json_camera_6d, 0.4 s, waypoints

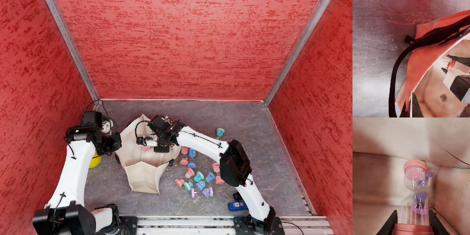R -96 140 892, -38 36 86, -5 -93 36, 42. L -250 122 775, 22 25 94, 92 -36 -13, 2. Camera 888, 2 -63 -77
{"right": {"position": [-0.096, 0.140, 0.892], "rotation": [-0.926, -0.093, -0.367, -0.051, -0.930, 0.364], "gripper": 0.042}, "left": {"position": [-0.250, 0.122, 0.775], "rotation": [-0.308, -0.899, 0.310, 0.924, -0.360, -0.125], "gripper": 0.002}}

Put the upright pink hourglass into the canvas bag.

{"right": {"position": [-0.108, 0.157, 0.915], "rotation": [-0.910, -0.123, -0.396, -0.050, -0.915, 0.399], "gripper": 0.038}, "left": {"position": [-0.250, 0.122, 0.775], "rotation": [-0.308, -0.899, 0.311, 0.924, -0.360, -0.126], "gripper": 0.000}}
